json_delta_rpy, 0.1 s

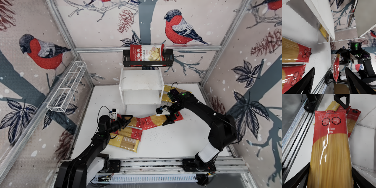R 254 -78 171, -18 59 -79, 96 27 -2, 80. L 257 141 176, 54 -81 -22, -5 -29 96, 72. Camera -118 58 900, 64 0 -77, -1 -100 -1

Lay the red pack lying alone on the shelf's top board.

{"right": {"position": {"x": 1.2, "y": 1.2, "z": 1.2}, "rotation": {"roll": 0.0, "pitch": -0.2, "yaw": -0.3}, "grip": 0.42}, "left": {"position": {"x": -2.1, "y": -2.3, "z": 1.4}, "rotation": {"roll": -1.0, "pitch": 0.8, "yaw": -1.2}}}
